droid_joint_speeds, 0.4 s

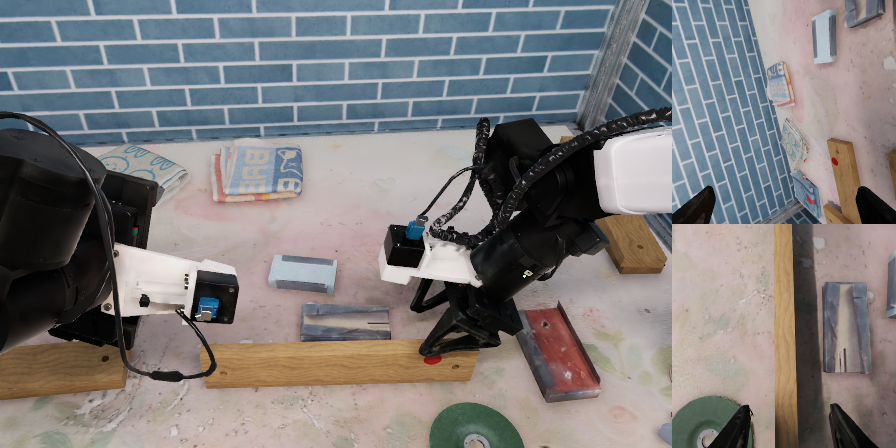R joints 20 88 54 -42 -32 -68, 248 -116 91, -1 57 -82, 100 3 0, 54. L joints -50 48 39 -28 -29 74, 238 150 217, 83 -22 -51, -48 19 -86, 93. Camera -124 1 561, 75 -4 -66, -3 -100 3

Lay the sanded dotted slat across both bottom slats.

[0.00, 0.22, -0.24, 0.45, 0.00, 0.00, 0.43, 0.00, -0.01, 0.00, 0.00, 0.00, 0.00, 0.00]
